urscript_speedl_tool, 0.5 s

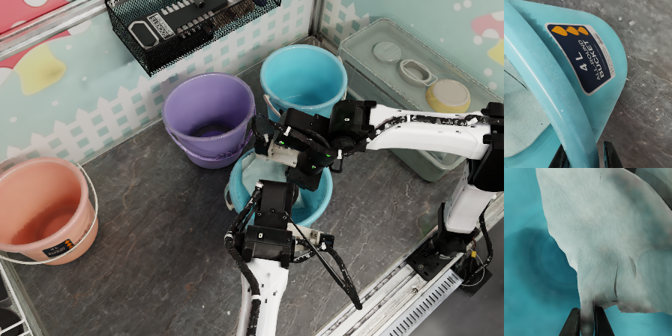R 91 797 458, -30 95 13, 31 -3 95, 9. L 42 792 334, 7 87 49, -15 50 -85, 19. Camera 962, 0 86 52, 100 0 0

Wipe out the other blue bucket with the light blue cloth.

speedl(in_tool([-0.016, -0.001, 0.027, -0.08, -0.20, 0.07]), a=5) # right
rq_move(255) # right
speedl(in_tool([0.000, 0.001, 0.000, 0.00, 0.00, 0.00]), a=5) # left
rq_move(240) # left
